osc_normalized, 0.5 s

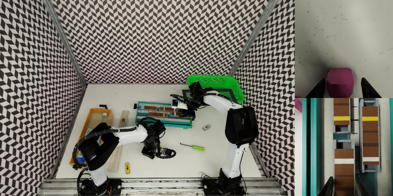R 386 -136 100, 7 46 -88, 100 -9 2, 30. L 165 39 33, -11 -22 -97, -90 43 1, 52. Camera -129 80 883, 63 -1 -77, -1 -100 1

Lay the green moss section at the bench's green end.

[0.000, 0.000, -0.008, 0.000, 0.000, 0.000, 0.62, 0.002, -0.002, -0.011, 0.000, 0.000, 0.000, -0.14]
